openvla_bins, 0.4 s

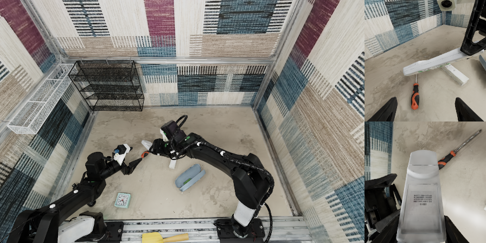R -123 140 810, -67 29 68, 74 30 60, 54. L -230 160 832, 67 -36 64, 70 60 -40, 76. Camera 890, -1 -64 -77

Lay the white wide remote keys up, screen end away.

129 110 122 80 140 154 100 139 124 131 181 125 149 209
